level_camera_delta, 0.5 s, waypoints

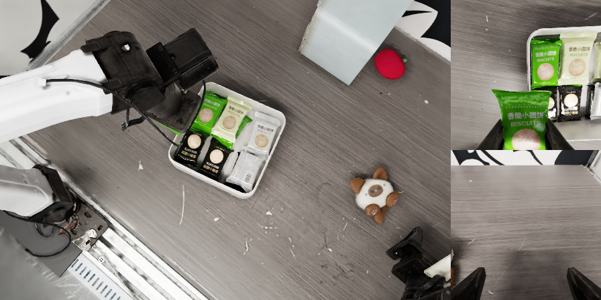R 391 710 -10, 58 49 65, 75 -2 -66, 85. L -89 646 236, 8 98 18, 89 1 -46, 37. Camera 763, 0 97 24, 100 0 0

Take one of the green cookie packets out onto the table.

R500500500 L448523537499496499497
